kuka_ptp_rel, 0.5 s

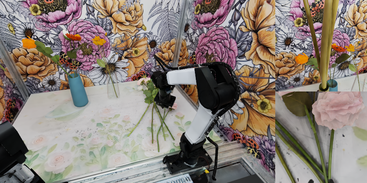R joints 10 83 54 -49 16 52, 284 -301 88, 25 -23 -94, -69 -72 -1, 17. L joints 46 67 111 -45 60 0, 244 348 577, 97 -25 -1, -25 -97 1, 4. Camera -284 7 633, 80 -20 -57, -25 -97 0

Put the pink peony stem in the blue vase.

R: PTP_REL {A1 -2.77, A2 0.37, A3 0.34, A4 -0.83, A5 -0.59, A6 -0.79}
R: GRIP(16.6)
L: GRIP(0.0)
